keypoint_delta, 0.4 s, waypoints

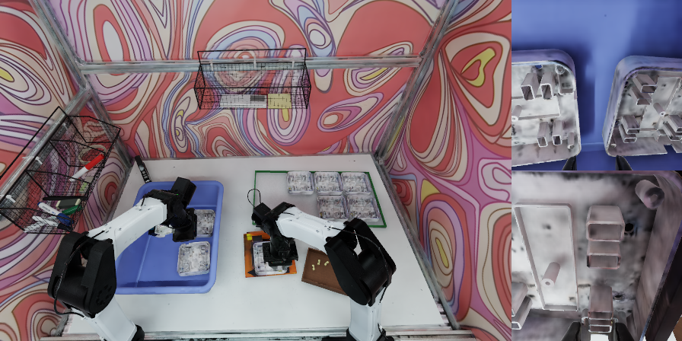R 54 833 328, 1 99 -16, 100 0 7, 21. L -233 795 428, 10 98 15, -10 -14 98, 26. Camera 873, -2 75 66, 100 3 0

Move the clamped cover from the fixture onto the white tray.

R493459482468503511517505571 L500500500501501495500499504
